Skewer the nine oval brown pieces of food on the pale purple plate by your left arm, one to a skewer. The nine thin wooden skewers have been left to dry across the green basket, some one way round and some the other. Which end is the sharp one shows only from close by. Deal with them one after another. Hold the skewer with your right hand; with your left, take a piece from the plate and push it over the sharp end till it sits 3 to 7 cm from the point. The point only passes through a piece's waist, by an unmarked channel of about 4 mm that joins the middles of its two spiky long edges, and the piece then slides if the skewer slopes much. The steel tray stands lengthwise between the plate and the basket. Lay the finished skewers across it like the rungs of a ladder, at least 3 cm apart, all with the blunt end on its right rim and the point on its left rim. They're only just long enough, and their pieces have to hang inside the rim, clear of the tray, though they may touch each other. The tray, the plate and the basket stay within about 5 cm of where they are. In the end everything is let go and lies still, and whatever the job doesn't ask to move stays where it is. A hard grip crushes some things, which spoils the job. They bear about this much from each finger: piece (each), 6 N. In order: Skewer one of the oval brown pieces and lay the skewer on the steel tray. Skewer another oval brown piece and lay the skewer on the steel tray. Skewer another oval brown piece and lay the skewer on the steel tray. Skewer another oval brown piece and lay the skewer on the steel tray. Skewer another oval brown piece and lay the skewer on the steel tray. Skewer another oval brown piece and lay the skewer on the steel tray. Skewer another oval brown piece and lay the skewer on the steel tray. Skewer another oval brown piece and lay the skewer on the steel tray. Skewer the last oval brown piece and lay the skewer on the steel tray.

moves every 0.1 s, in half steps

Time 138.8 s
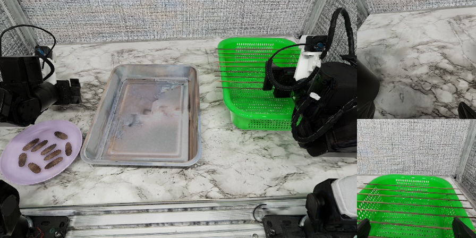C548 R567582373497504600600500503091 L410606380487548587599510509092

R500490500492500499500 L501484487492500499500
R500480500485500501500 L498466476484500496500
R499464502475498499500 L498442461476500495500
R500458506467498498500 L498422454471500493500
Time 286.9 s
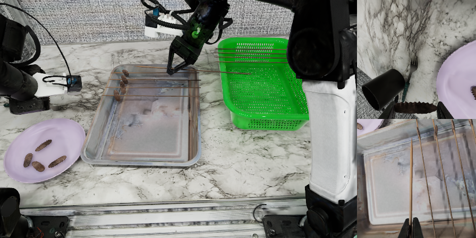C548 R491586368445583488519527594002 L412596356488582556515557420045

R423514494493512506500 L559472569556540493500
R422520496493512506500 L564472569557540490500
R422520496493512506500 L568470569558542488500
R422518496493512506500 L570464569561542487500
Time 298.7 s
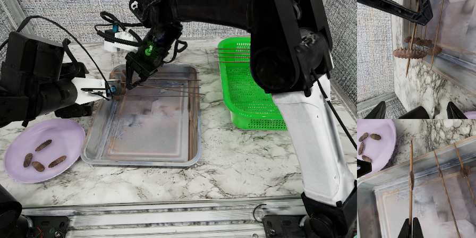C548 R465593362441580486527536589002 L441587356507559580506580440067

R493514506521486495500 L415528442443470515500
R492518505526480493500 L420530440440474512500
R489522507530478494500 L428530436439478509500
R488528510534476494500 L434530437438482504500
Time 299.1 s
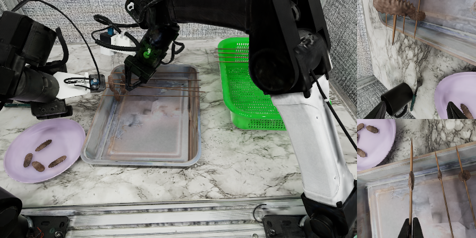C548 R464594362444582489520525595002 L429589350492577563513563424067

R489532513536476496500 L441528435438484500500
R491544512534478496500 L448526433438486496500
R492548510532478495500 L453524433439488492500
R491552512527482497500 L457522432438490487500
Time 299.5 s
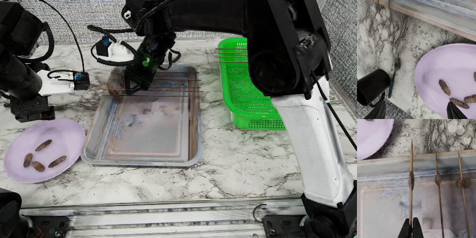C548 R463598363446584494511513599002 L421591345488590542523544413067

R491552512524486498500 L462520432441494486500
R493544508517490500500 L479514443456500487500
R495540507513494501500 L486512448460502487500
R493534508510496502500 L489508451464502488500
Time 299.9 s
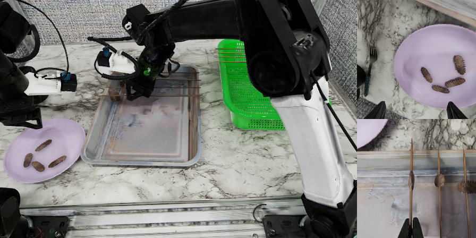C548 R463605364447585498505506600002 L414593339492598519532521408067

R494536504506498500500 L484506458466500489500
R495532502 L489504462472502489500
R496534500 L493502463474504490500
R498538499 L496502466476504491500
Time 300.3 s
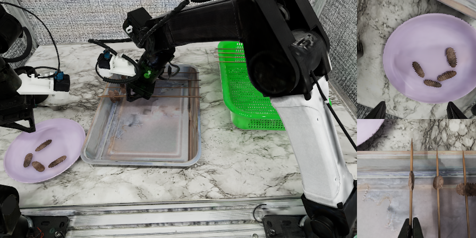C548 R462606364446584500505504600002 L412594336495599509536510407067

R499544497 L495500468478504492500
R499546497 L495502468478502492500
R499546497 L494500470479504492500
R499542497 L499498474484504492500
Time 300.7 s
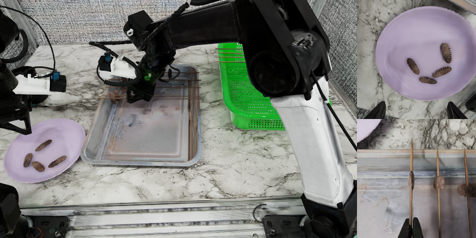C548 R462608365445584500505503600002 L410594335497600502537503407067

R500540496 L502498477488506493500
R500538496 L504496478489506494500
R502538494 L506496479491506495500
R502536494 L505496481491504495500
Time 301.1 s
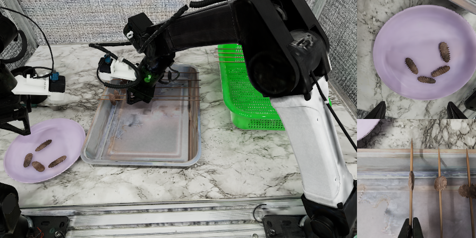C548 R462609364445584501504502600002 L410594334498600501536502407067

R503530497 L505496481491504495500
R502524501 L504498484493504497500
R502518501 L502498488494502498500
R503510499 L501500492
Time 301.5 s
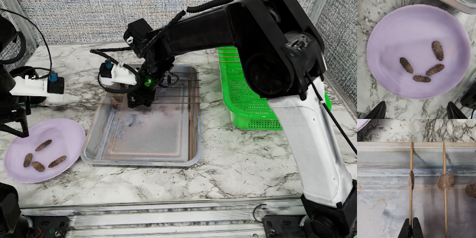C548 R462612364447585500504503600002 L410594332499600498535498406067

hold
hold
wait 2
R501502498
R500506500
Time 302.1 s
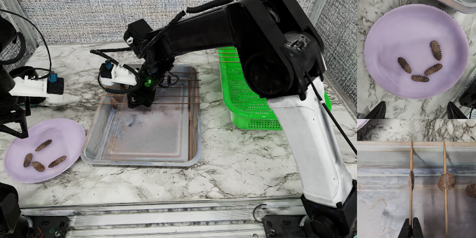C548 R462612364447585500504503600002 L410594332500600497535497406067

R500504500500500500525
R501504498500500500525
R500504500500500500515
hold
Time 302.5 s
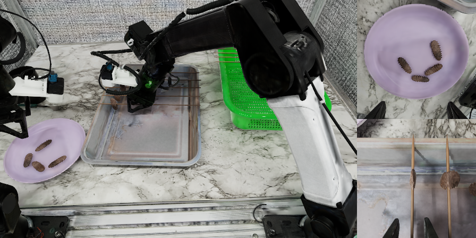C548 R463613364447585499504503600026 L410594332500600497535497406067

R497498503
hold
R497474503504500506500 L496506500499502502486
R497450503507500509500 L491512496499504502486
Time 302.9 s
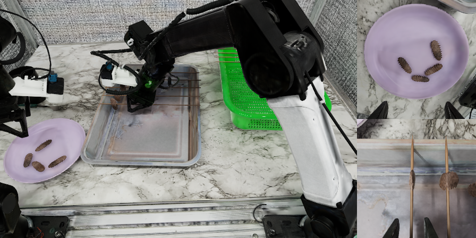C548 R462613364447585500504503600026 L410594332500600497535498406058

R497422503510500512500 L488516493499506504492
R498392506514500518500 L485522490496508505500
R498376506516500521500 L484526485495510507500
R523378513514500518500 L481528482495512507500
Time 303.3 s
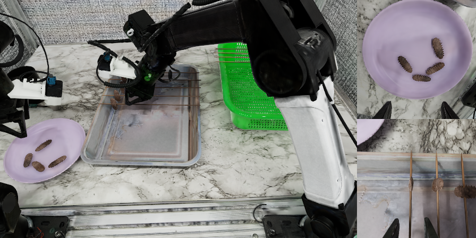C548 R462604365443582504504498600026 L409596331499600497533497406054

R549396518510500512500 L479530483495512509500
R569414520503500508500 L477528483496512509500
R589430525 L477530483496514509500
R593438520497498501500 L475532482496514509500
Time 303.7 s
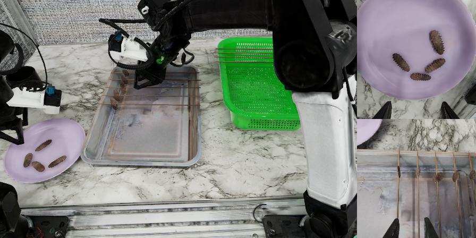C548 R471595370441580508506495600026 L406600330497600494529496404054

R591440513 L473532481498516512500
R562448500 L480522486498512510500
R559442501499494504500 L480522486499512508500
R565438503499496504500 L480524486499512508500
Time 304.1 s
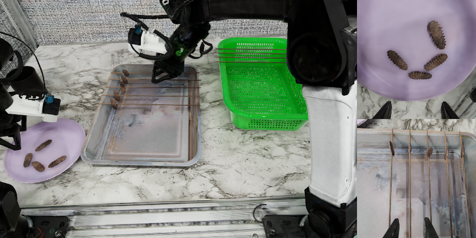C548 R482594373443582505505497600026 L403603328494600494525495403054

R579432513 L477532481498512510500
R564432511502498505500 L485526484499510508500
R564430511502496505500 L485524488499510508500
R564430507502494505500 L486524491499510508500
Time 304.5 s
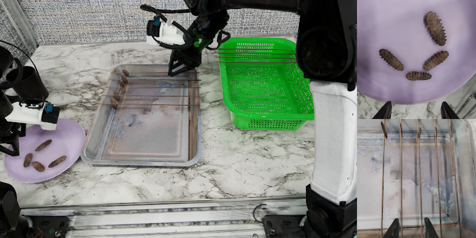C548 R493591377445583505506498600026 L402606327492599494521495402054

R576430509500494504500 L485528488499510508500
R562442504 L488522487497508507500
R564450505499498502500 L491522490498506506500
R566456501 L492522493498504506500
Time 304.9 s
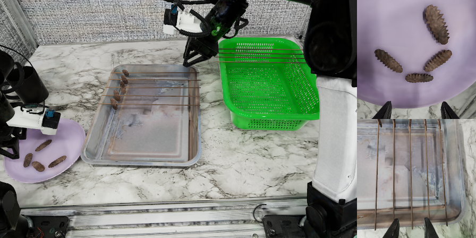C548 R503587381446584506507497600026 L401609327490599494519496402054

R576454507497496501500 L493528489498504506500
R560462506 L493522489496504505500
R564476507495498502495 L495522490496504505500
R565492503491496501495 L495520490
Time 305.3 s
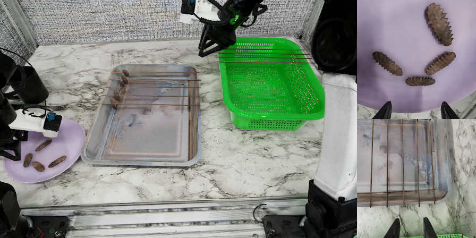C548 R514582385447584508507495600023 L400611327489599495518497402054

R576496507491496501495 L496522488497502503500
R561492504492498503500 L497520486495502502500
R563494503494498504500 L496518488495502502500
R561498502494496504500 L496518488495502502500
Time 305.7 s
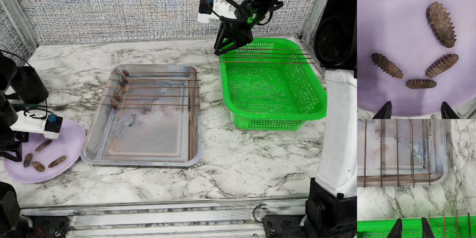C548 R525583388448585507507496600019 L400612327489599495518497402054

R571504510496496505500 L497520486495502502500
R580514515496498505500 L497522486494502504500
R575520511496498505500 L499522487494504504500
R559516507496496505500 L499520487495502502500
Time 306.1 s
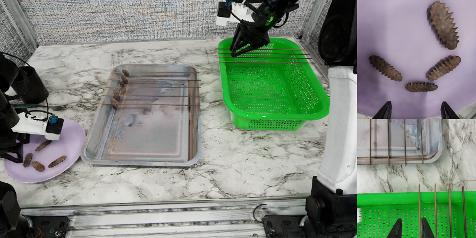C548 R538588392449586507508496600019 L400614327489599495518497402054

R542510503497496507500 L499518487495502502500
R524498498497496507500 L499514487495502502500
R521496495497496507500 L499516487495502502500
R519496496497498507500 L499516485495502502500
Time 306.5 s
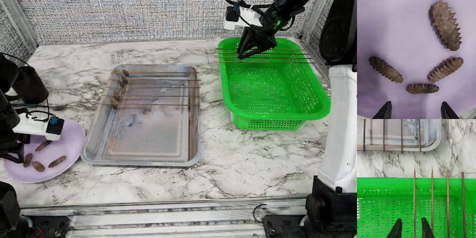C548 R542590394450586507506496600019 L400614327489599495518497402054

R519498496497500507500 L499516485495502502500
R519498494495500507500 L499516485495502502500
R517498496495500507500 L499514485495502502500
R517498496495500509500 L499514485495502502500
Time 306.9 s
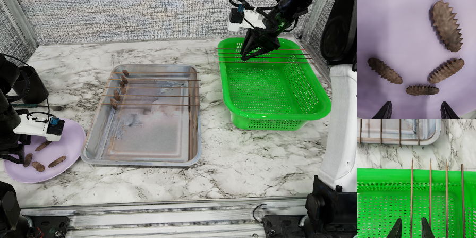C548 R546592395450586507505495600019 L400615327489599495518498402054

R517496496495502509500 L499514485495502502500
R517494496495502509500 L499516485495502502500
R509490493495502507500 L499512487495502502500
R504488491495500507500 L498506493
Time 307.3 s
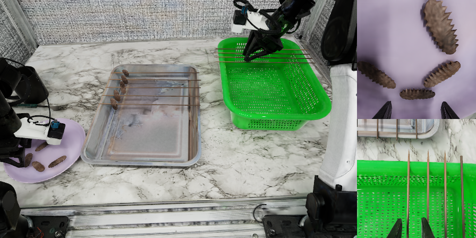C548 R548593396449586507506495600019 L400616325489599494518496402054

R500488489495500507500 L497502497
R500488489495502507500 L499502497
R500486489495502509500 L499502497
R500488489495502509500
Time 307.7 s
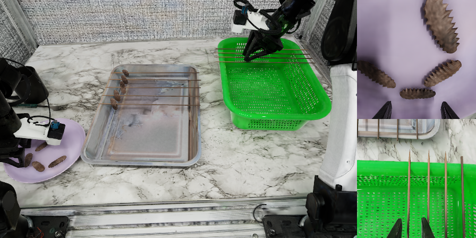C548 R548593395449586507505496600019 L400616325488599494518496402054

R500488489495502507500
R500490494496502505500
R500494496
R499494497
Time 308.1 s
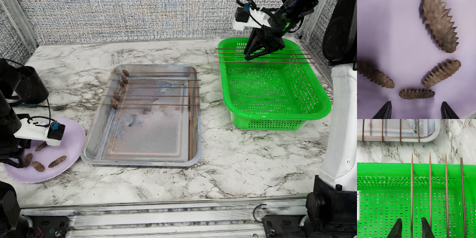C548 R548592394447584506506497600019 L400617325488599493518495402054

hold
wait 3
R502512501 L498506499
R506524502 L496514499
R506534502 L496516499
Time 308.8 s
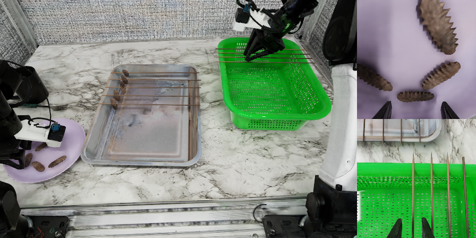C548 R548593394446584505506498600019 L400618325488599492517494402054

R505538504 L496516500
R502536505 L496512505
R499534508 L496512505
R499526508 L496510505
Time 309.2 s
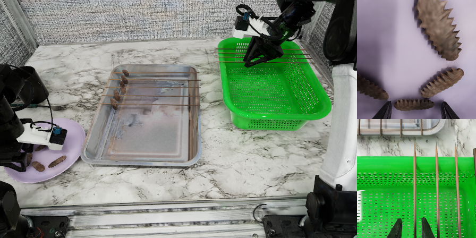C548 R549598394446584504507499600019 L400620324488599492517494402054

R500516506 L496508505
R500510506 L496506505
R499510502 L497506503
R499508502 L497506501
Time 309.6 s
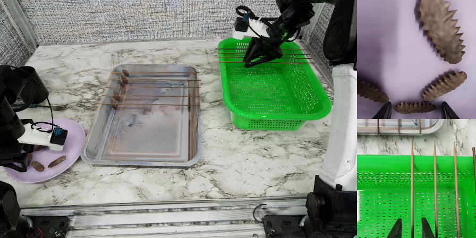C548 R549598394446584505507498600019 L400621325488599493517495402054

R499508502 L497504501
R499506502 L497506501500500500493
R500504500 L497506501500500500493
L498504499500498500495
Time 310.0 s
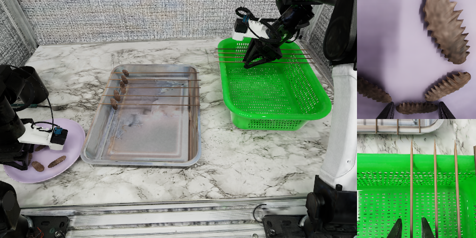C548 R549599394447584505507498600019 L400621325488599494516496401048

L499504497
L499504497
L500504496
R500498500500500500495 L500504496498498499493
R500498500500500500495 L500504496498498499493
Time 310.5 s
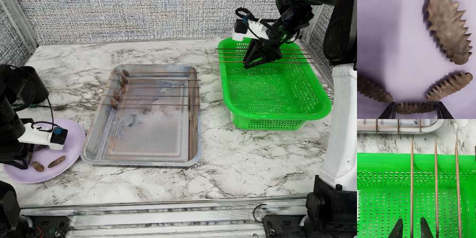C548 R549599394447584505507498600016 L399621326488599494516496401043

R500500500500500500492 L500504496
R500500500500500500493 L500504494
R500500500500500500495 L500504494
R500500500500500500495 L500504494
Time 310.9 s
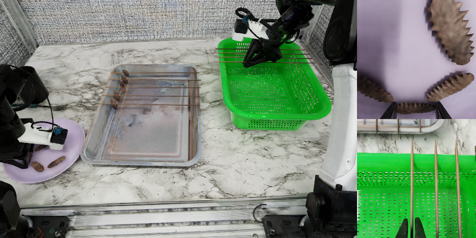C548 R549599394447584505506498600004 L399621326488599494517496401042

R500500500500500500495 L500504494
L500504494
L500504494
L500504494
R498494499500500500506 L500498494
R498490499 L500494494
R498478499 L500482494
R499468497 L500472494
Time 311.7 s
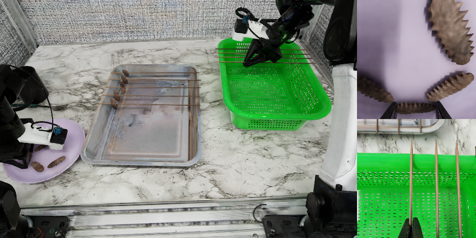C548 R549599394447584505506498600001 L399621325488599493517496402042

R498462499 L500466494
R499464497 L500460500
R500472496 L500462506
R500482496 L499468508
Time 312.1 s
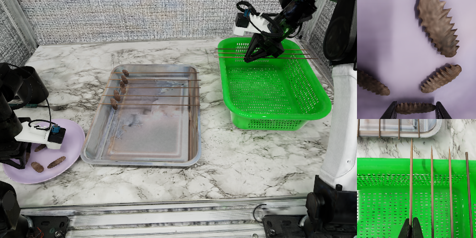C548 R549595394446584505506498600002 L399619324488599491517493402042

R499486497 L500476506
R500488500 L499478508
R500488500 L498478510
R500488500 L498478510506500502500
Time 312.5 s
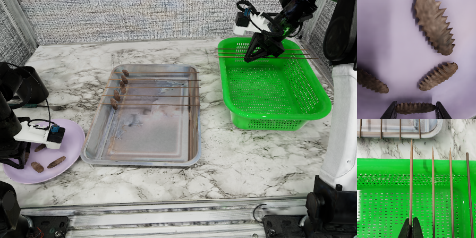C548 R549595394446584505506498600002 L399618324488599491517493402042

R500490500 L498482510506500502500
R500492500 L499490504
R500496500
hold
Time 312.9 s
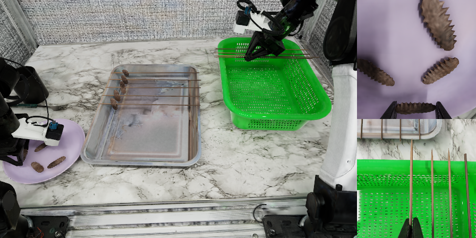C548 R549594394446584505506498600002 L399616325488599492517495402042

hold
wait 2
R498478493 L503474508504502500500
R497458486 L505448510507502498500
R475440476498502499500 L514430531520506499500
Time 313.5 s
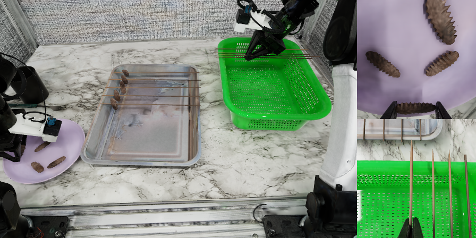C548 R549592394446584505506499600002 L399611327487599496517499401042

R453428465496502499500 L527430542531508497500
R429438460494504500500 L535450543532512495500
R410452462492506499500 L537466544533510491500
R417472466492508499500 L532476546531508490500
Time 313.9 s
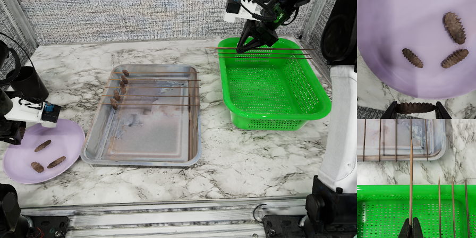C548 R538584389446584503506501600002 L402602332487598513510515402042

R420490468487510499500 L533478555536508490500
R424496474487512499500 L534478562540510490500
R428496481492512499500 L534480562538510491500
R420492478494512500500 L535484560538510489500
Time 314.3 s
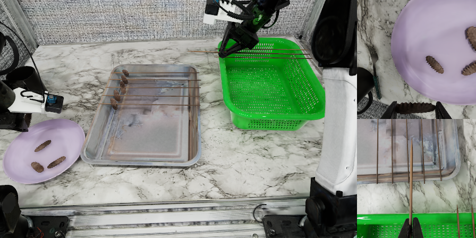C548 R526584384446584497509509599002 L406598339490595530505531405042

R419490478494512500500 L537488561538512489500
R424488480496512500500 L536490558537510488500
R424492482494512500500 L538486564539512487500
R422496479494514500500 L539484566542512486500
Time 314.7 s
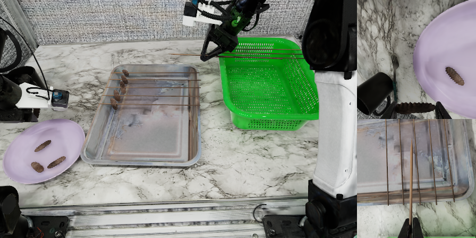C548 R513584380445584494512515598002 L410596346494589545501545411042

R426496481494514500500 L540484564542512486500
R422500479494514500500 L542484565544514487500
R420500480496514500500 L544482570546514485500
R425502482496512500500 L543482568544514485500
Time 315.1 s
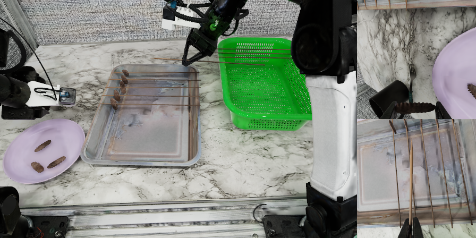C548 R502584376445583491515520597002 L414596351500582557498557418042

R424506482494512500500 L544478570546516485500
R421508483493514502500 L546474571549516484500
R424512486493514502500 L545474568546516485500
R420520487493514502500 L549476568547518484500
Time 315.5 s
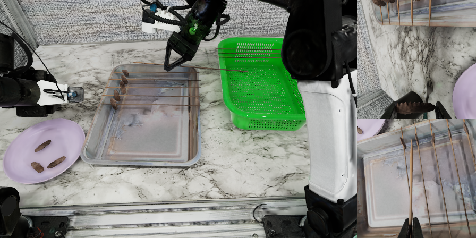C548 R489584370444582489519526595002 L419596359508570571496571430041

R416528485491514501500 L550474570549518484500
R419534489491512501500 L550476566546518485500
R421538489491512501500 L549472561546518485500
R427534494493512502500 L546464558546516485500
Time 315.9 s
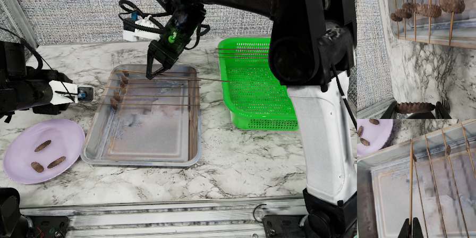C548 R477587365444581486522532592002 L425597367516559579494581442041

R434526499495512502500 L543464550542514486500
R442520501497510503500 L539464543539514487500
R456516509501508503500 L531466531532510489500
R462514509501506503500 L531470520525508490500
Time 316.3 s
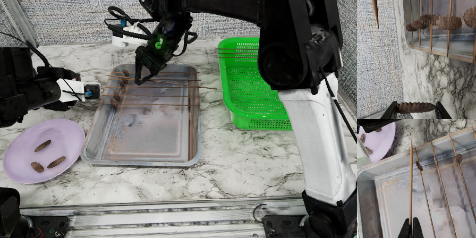C548 R471590363443581484525535590002 L429595372521548585494588452041

R465512508503506503500 L531474514521508491500
R463514507 L531482509518506492500
R464516506501504503500 L525490507514504492500
R464518504 L521492506514502492500
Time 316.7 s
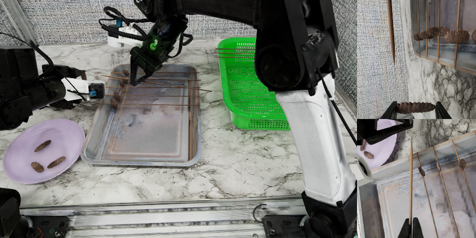C548 R468590362442580485527536589002 L433594373525544586493590456041

R466518506 L519490507514500492500
R466516504 L517490506513500494500
R469512508 L513490505511500493500
R475510510 L509490505511500493500
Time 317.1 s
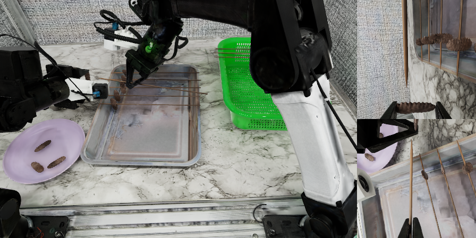C548 R466591361442580484527538589002 L435593373526542587493591458041

R481510512 L504492506508498495500
R484510513 L503496503508498495500
R484512513 L503496503507500494500
R485512511 L503496503507500494500
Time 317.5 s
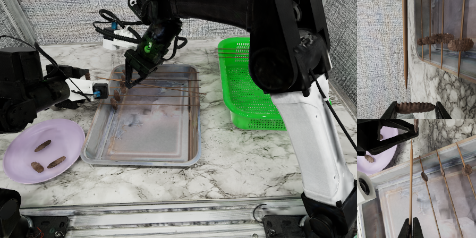C548 R465591362442580484527537589002 L435593373526541588494591459041

R486510510 L503494503506500496500
R491506507 L503488503508500497500
R496502505 L503488503505500498500
R500500504 L504492501
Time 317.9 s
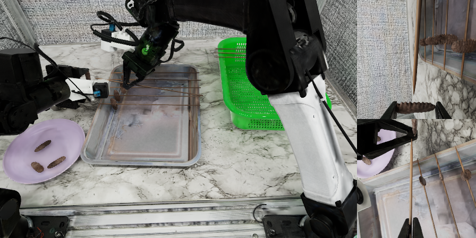C548 R463592363442580486527536589002 L435593373526538589496592461041

hold
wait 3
L503498499
L506498496
L507498494
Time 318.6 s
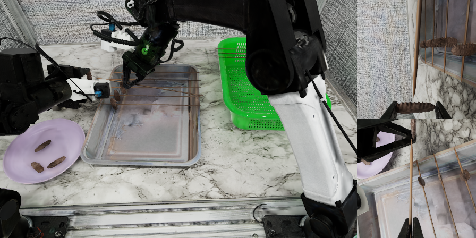C548 R463592363442580486527535589002 L436592373527538588496592462041

L507498494
L502498494
L500500496
L495502496
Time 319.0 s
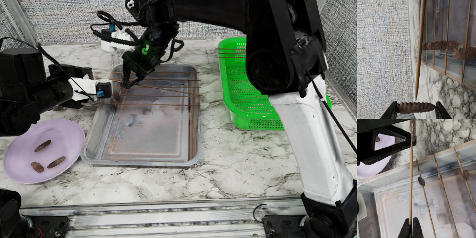C548 R463592363442580486527535589002 L437592373527537589496593462041

L495502496
L497502497
L497504497
L497504497
L497504497
